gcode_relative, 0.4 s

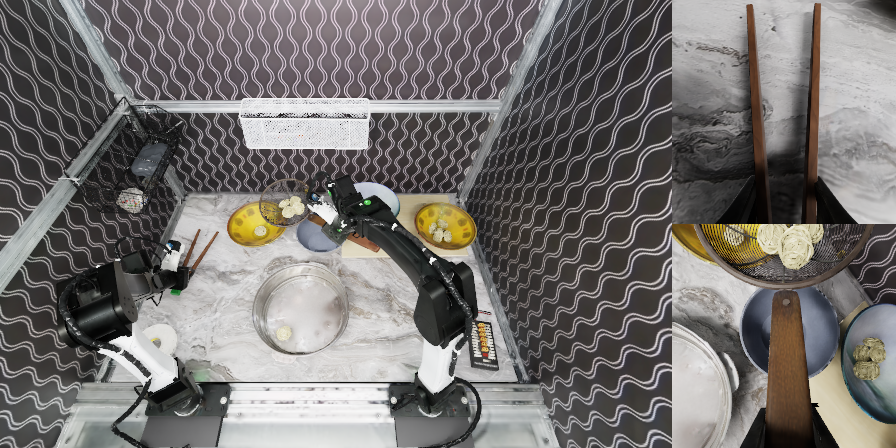R 409 -59 212, 48 29 -83, 77 -60 23, 27. L 372 433 22, 68 -10 -72, -16 -99 -1, 40. Camera -124 -68 892, 63 0 -78, 0 -100 0

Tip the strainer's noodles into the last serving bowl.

T1 G91 G1 X27.9 Y34.4 Z2.8 A-6.1 B-4.8 C7.7 S0.0
T2 G91 G1 X-0.1 Y0.2 Z-2.2 A0.0 B0.0 C0.0 S37.5
